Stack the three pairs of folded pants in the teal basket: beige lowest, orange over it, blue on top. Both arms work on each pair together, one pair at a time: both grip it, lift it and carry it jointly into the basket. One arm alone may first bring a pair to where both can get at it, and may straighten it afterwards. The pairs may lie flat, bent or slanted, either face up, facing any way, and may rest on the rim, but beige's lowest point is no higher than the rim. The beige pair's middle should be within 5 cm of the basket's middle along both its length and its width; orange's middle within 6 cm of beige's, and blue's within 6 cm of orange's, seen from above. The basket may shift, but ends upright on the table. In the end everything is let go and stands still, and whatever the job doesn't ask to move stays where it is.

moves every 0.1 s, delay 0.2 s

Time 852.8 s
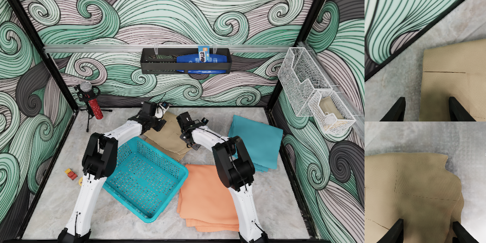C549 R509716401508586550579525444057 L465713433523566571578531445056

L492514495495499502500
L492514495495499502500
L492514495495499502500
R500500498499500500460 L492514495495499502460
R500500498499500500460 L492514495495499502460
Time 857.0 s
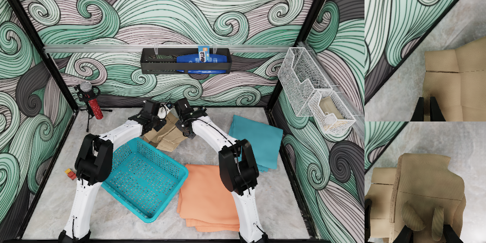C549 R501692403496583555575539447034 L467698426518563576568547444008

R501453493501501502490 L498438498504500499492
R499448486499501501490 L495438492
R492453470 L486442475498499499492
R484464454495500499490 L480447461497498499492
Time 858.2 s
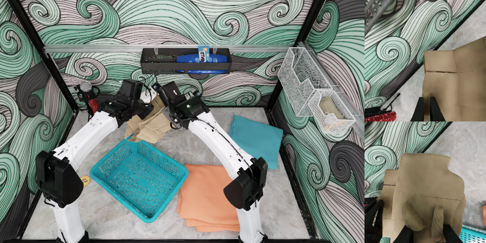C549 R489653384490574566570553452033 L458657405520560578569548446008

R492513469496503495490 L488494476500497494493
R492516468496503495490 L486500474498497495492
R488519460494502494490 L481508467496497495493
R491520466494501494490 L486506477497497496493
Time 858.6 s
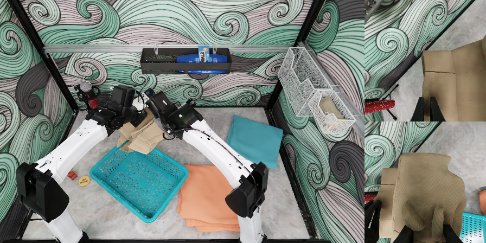C549 R483652374490574566570553451033 L453655395520561577570546445008

R492520466494502493490 L484506476497496495493
R493521465494502492490 L483508475496496495493
R490522458494502491490 L480512468494496495492
R492521465494501492490 L484509476495496496493
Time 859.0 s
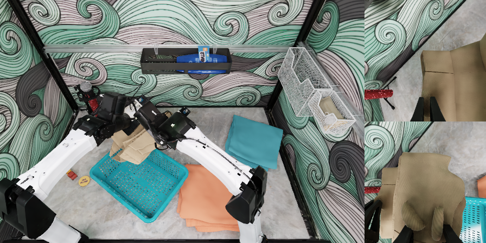C549 R477652363490575565570552451033 L448655384521563575570544444008

R494523467494502492490 L485511476496496495492
R494526467494502492490 L485518475495497495492
R491530461494502491490 L482525470494496495493
R493529468494501490490 L487518479495497495492
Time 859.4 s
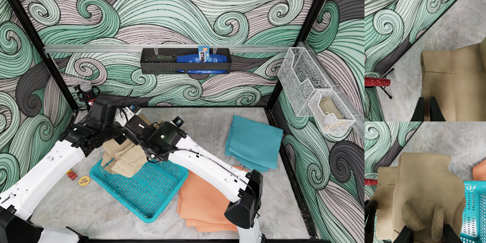C549 R472654353490577563570550450033 L442655374521565573572540443008

R497540474494502488490 L490524483496497495493
R500552479493502487490 L492533487495497494492
R498563477492501486490 L491545486494496494492
R498554481493501487490 L494532493496496495492
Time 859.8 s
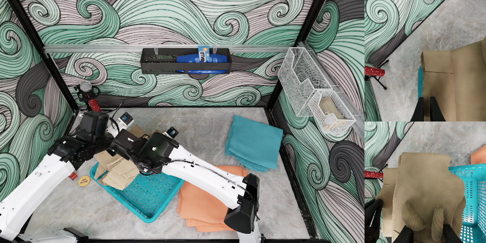C549 R468656343490578562570550449033 L437660364522568570573536442008

R500553489494501489490 L498531501498497494492
R503557497494501489490 L501534507499497493492
R506571498493500486490 L501545508498497493492
R506559498493500487490 L502535508498497494492
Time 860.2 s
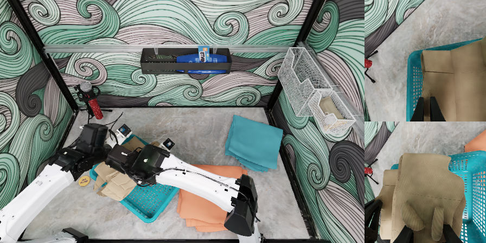C549 R466666338492580559572545447033 L435672359523572566574531440008

R508558496492500488490 L500533512499497494492
R511562494491500487490 L498537515499497493492
R516571492489499485490 L495547514497497493492
R515564491489499486490 L497541511497497494492
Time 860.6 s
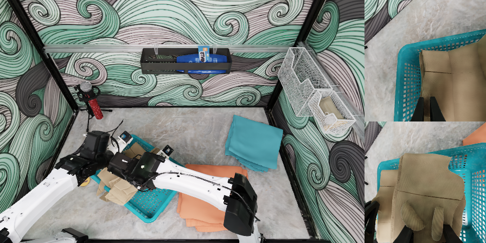C549 R466676338495582557573542446033 L435682359525573564575527440008

R514558491490499486490 L498532511498498494492
R515554491490499486490 L498527511499498495492
R517554489490499486490 L496528510498498495492
R518553489489499485490 L496528508498498496492
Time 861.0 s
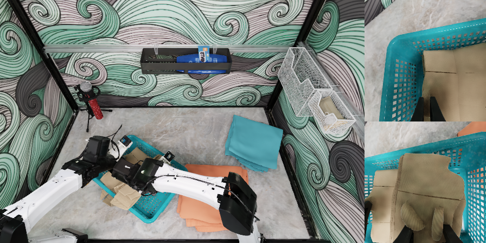C549 R467686337498584554574537445033 L433692361526574562577522440008

R518550488489499486490 L497525507498499496492
R517546489490499486490 L497522506499499497492
R518545488490499486490 L497520506499499497492
R518544488490499486490 L497520505499499498492
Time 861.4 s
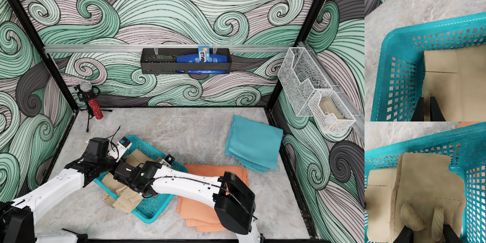C549 R468692337500585552575534444033 L432697362528574561578519441008

R519545487490498486490 L497520504498498498492
R519545487489498485490 L497521504498498498492
R519542487490498486490 L497519503498498498492
R518538487490498486490 L497517502498498498492
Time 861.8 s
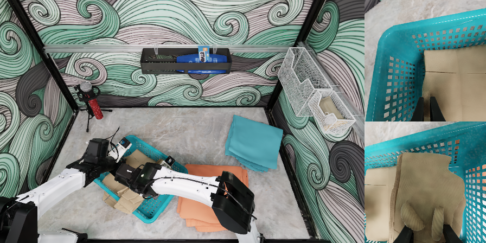C549 R468695337501586551575533443033 L431700363529574561578518440008

R518536487490498486490 L497514502
R518535487491498486490 L498513502
R518535487491498487490 L498513501
R518535488491498487490 L498513501
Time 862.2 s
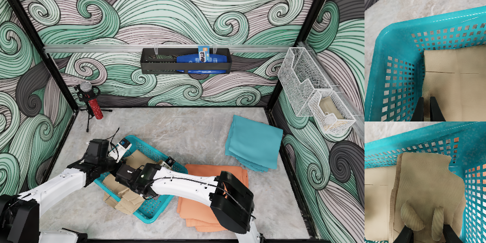C549 R468696336501586551575532443033 L431701363529574560578518440008

R516531488492498488490 L498511501
R511520491494499491490 L498507501
R506511495496500495490 L500504500
R503505498 L501502499
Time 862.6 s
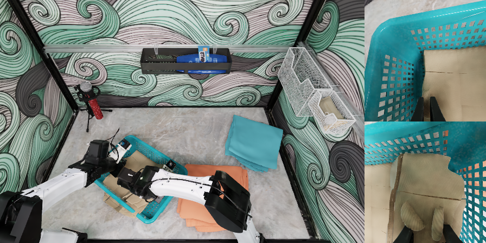C549 R472703334508589546579523442033 L431704364529574560579517441008

L501501498
R499498500 L501501498
R499498501 L501501498
R499498501 L501501498
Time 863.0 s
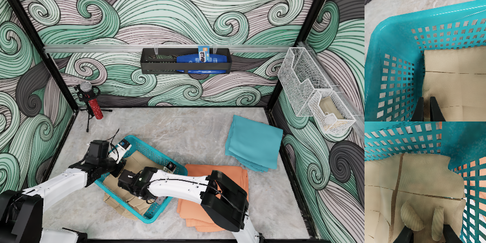C549 R473705333511590543580518442033 L430704364529574560579517441008

R499498501
R499498501
R499498501
R499498500
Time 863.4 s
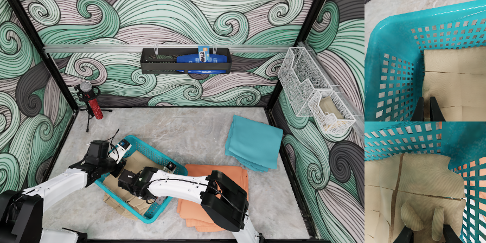C549 R473705333511590543580518442033 L431704364529574560580516442008

R500498501
R499498501
R499498501
R500498500
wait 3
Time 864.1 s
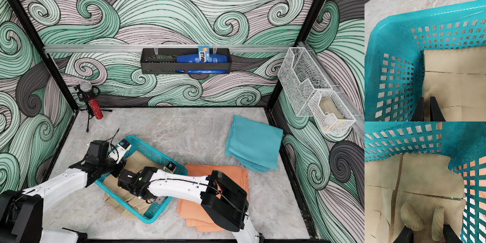C549 R473705333511590543579518442033 L431704364529574560580516442008

R500499500501500500525 L500500500500500500540
R500499500501500500525 L500500500500500500540
R500500500500500500522 L500500500500500500536
L500498502501501500510
L500497503501501500505
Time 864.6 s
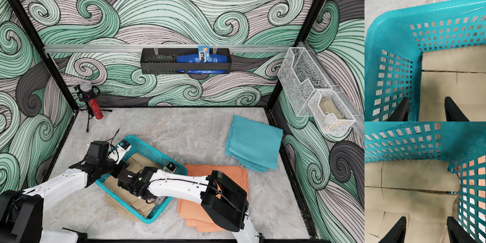C549 R473705333511590543578519441056 L430705363529575559580515442048

L501497503
L501497502
L501497503
R500488500499497499500 L501486502499499500500
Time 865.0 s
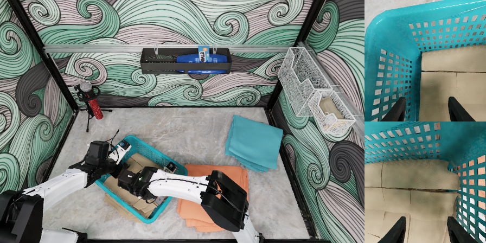C549 R473705333511589543578519441056 L431705363529575559580515442055

R500476500498496499500 L500476502496498500500
R500454500497493498500 L501454502492494498500
R502437499495490497500 L501439500489491497500
R521436496494487496500 L514440489487488497500
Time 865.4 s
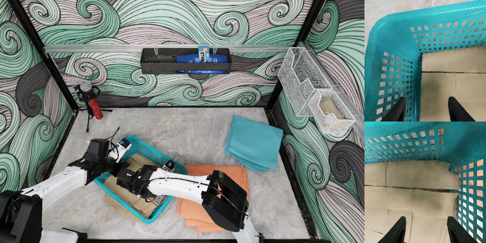C549 R472701334510589543580519443056 L431701364529577557580513442055

R541443492492485494500 L526452477484486498500
R556469489491486493500 L534479468482486499500
R557488489492486494500 L531496469484485500500
R552506489492486494500 L526507474486483501500
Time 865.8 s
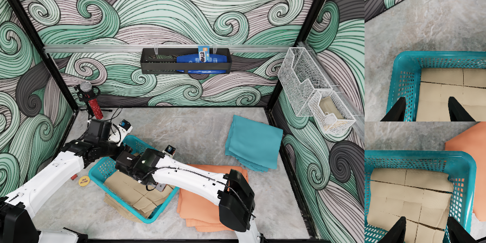C549 R476682336507590543585517451056 L439679365530578555584506446055

R532510491494488497500 L515510483489485502500
R525509495496488500500 L517506489492485501500
R525510496497488502500 L522503491495485501500
R533512496497487502500 L530502489496485500500
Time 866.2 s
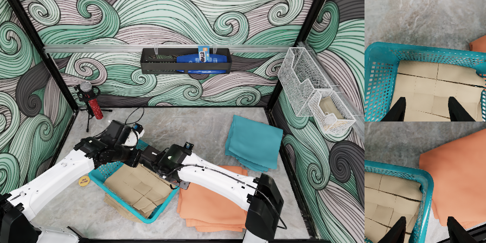C549 R494681334511592538591506458056 L450679356526585546588499453055

R524507497498490503500 L523502491497488500500
R521507498498489504500 L519502493497487500500
R522510499498488503500 L521502493497486501500
R531515498497487502500 L528502492497486501500
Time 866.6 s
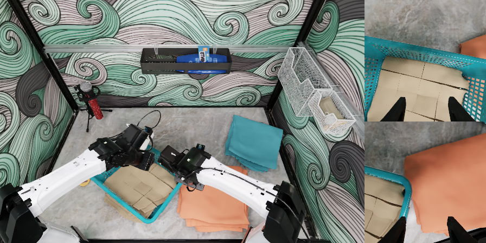C549 R506684334510592537594503466056 L460680352524587544591495460055

R522510498498489503500 L522503492498489501500
R519512499499488503500 L516503494498488501500
R519517500499488503500 L515502494499488501500
R526524499498488502500 L521501494499488501500
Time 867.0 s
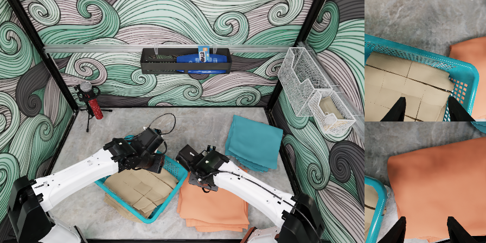C549 R518687333510593535596500472056 L470681348521588542594493467055

R517517499499490503500 L517502494499491502500
R510520501500489504500 L515504495499491502500
R508525502501488504500 L515503495499491502500
R510529501500490504500 L516503494499491502500
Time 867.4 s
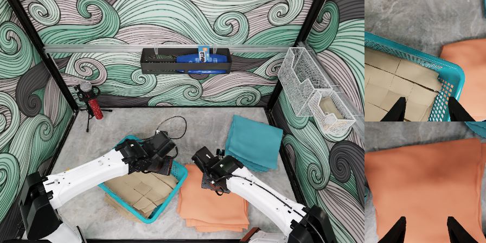C549 R528693333510594533598497479056 L478681345520589542596491473055

R507532502501491504500 L520503492499492502500
R499533505502492505500 L520504492499491502500
R494532505503493505500 L520504493499492502500
R491528506503495506500 L519505493499492502500
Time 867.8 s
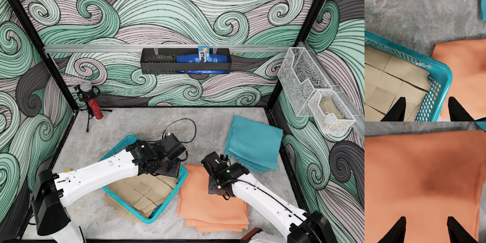C549 R535703331510595531599495485056 L485681343519589540597489478055

R488521508503496506500 L516505494499492503500
R488517507503498506500 L514505494500493503500
R489515506502498506500 L512505495500494503500
R490514505502499506500 L509505495501494504500
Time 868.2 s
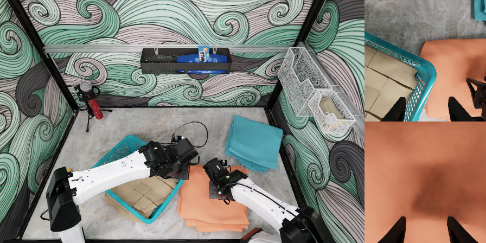C549 R536712331509595531599494489056 L494682340519590539598486483055

R498511502502499506500 L508504497501495504500
R506509499502499505500 L508504497501496504500
R520508494501499505500 L506505498501497504500
R531507489500498503500 L505505498501497504500
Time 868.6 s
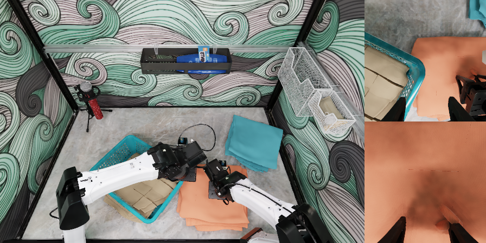C549 R536714332507594533599496489056 L499682338519590538598485486055

R537507485498497502500 L505506498502497504500
R535507483497495502500 L506505498502497504500
R527508483496494502500 L506505498502498504500
R519508484496493502500 L506505498502498504500
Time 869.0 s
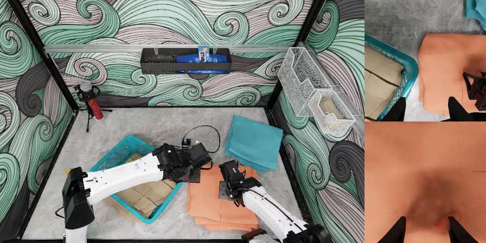C549 R547714332507593536599498484056 L502682336519591538598485487055

R510493487497492503500 L505505498502498505500
R506480489497493504500 L504506499502497505500
R502473492498494505500 L502506499502497505500
R503471498501495506500 L500506500502497505500
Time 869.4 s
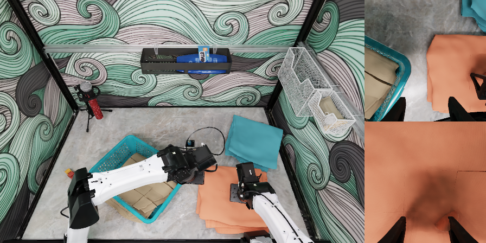C549 R556713328508594533599497485056 L506682335520591538598484486055

R505476500503496507500 L499505501502498505500
R506481500503496508500 L499505501502498505500
R503485500503495508500 L498506501502498505500
R499487502503494507500 L498506501502498505500
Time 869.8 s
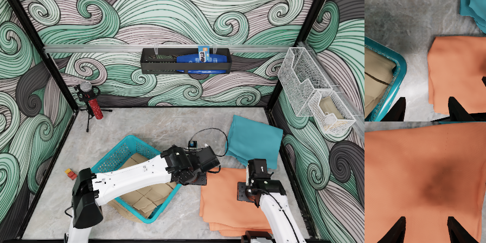C549 R561705326507594532599499484057 L507682334519591537598484487055

R496487504504494507500 L497506501502498505500
R495488505505494506500 L498505501503498504500
R496488506505495506500 L497505501503498504500
R497488506505496506500 L498505501503498504500
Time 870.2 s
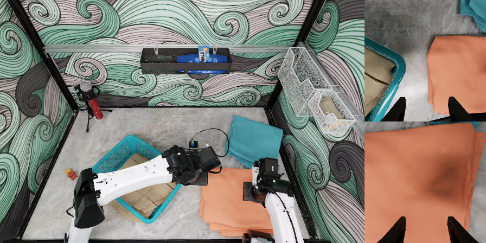C549 R565703325504595531599501485057 L508682334519591537598485487055

R498487506505496506500 L498505501503498504500
R496489507505496506500 L498505502502498504500
R493493507505496505500 L497506502502498504500
R491495507505496505500 L497505503502498504500
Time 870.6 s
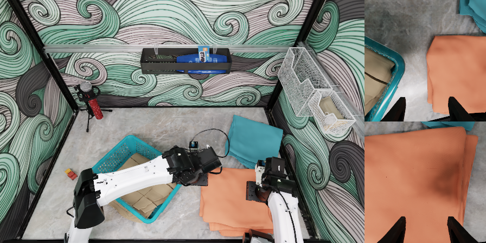C549 R567701325502595532599503485057 L508682334519591537598485487055

R491495507505497505500 L497506502502498505500
R492495507504497504500 L497506502502498505500
R492496507504497504500 L497505502502499504500
R493496506504498503500 L496503501502499503500
